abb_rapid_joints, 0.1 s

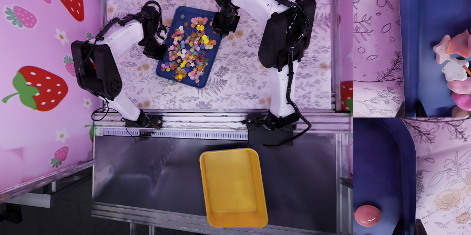R joints 27 140 120 -72 -1 45, 417 -93 30, -2 1 -100, -32 -95 0, 11. L joints -15 110 73 -53 2 4, 325 210 30, -2 -3 -100, -32 -95 4, 10. Camera 5 6 701, 2 17 -98, 1 -98 -17
T_ROB_R: MoveAbsJ [27.3,139.5,120.0,-71.5,-1.4,44.6], vmax, fine, tool0;
T_ROB_R: g_MoveTo 10.6;
T_ROB_L: MoveAbsJ [-14.7,110.0,72.9,-53.5,2.1,3.9], vmax, fine, tool0;
T_ROB_L: g_MoveTo 10.4;

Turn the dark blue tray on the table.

T_ROB_R: MoveAbsJ [28.0,137.9,123.7,-76.5,-0.5,44.8], vmax, fine, tool0;
T_ROB_R: g_MoveTo 0.0;
T_ROB_L: MoveAbsJ [-15.1,106.9,75.8,-58.7,0.7,4.5], vmax, fine, tool0;
T_ROB_L: g_MoveTo 0.0;
